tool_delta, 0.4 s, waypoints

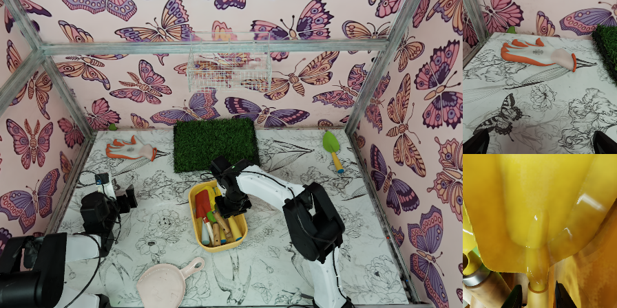R -6 835 414, -12 99 0, 93 12 36, 28. L -382 793 486, -10 36 93, 99 -3 12, 90. Camera 888, 0 78 63, 100 0 0

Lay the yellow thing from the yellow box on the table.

R500500501500500500472 L500500500
